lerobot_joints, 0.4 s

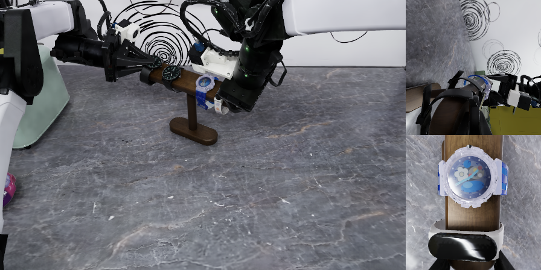R joints 37 104 84 -42 9 -29, 373 -58 146, 46 13 -88, 81 -47 35, 45. L joints -1 148 133 -84 80 23, 480 139 166, -3 -98 -17, -23 -16 96, 9. Camera -198 -20 541, 76 5 -65, 5 -100 -2
{"right_j1.pos": 36.7, "right_j2.pos": 104.4, "right_j3.pos": 83.6, "right_j4.pos": -42.0, "right_j5.pos": 9.3, "right_j6.pos": -29.1, "right_grip.pos": 49, "left_j1.pos": -0.6, "left_j2.pos": 148.1, "left_j3.pos": 132.9, "left_j4.pos": -84.1, "left_j5.pos": 80.0, "left_j6.pos": 22.8, "left_grip.pos": 10}

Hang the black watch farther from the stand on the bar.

{"right_j1.pos": 36.7, "right_j2.pos": 104.4, "right_j3.pos": 83.6, "right_j4.pos": -42.0, "right_j5.pos": 9.3, "right_j6.pos": -29.0, "right_grip.pos": 43, "left_j1.pos": -1.2, "left_j2.pos": 144.6, "left_j3.pos": 129.0, "left_j4.pos": -78.3, "left_j5.pos": 77.7, "left_j6.pos": 18.8, "left_grip.pos": 21}
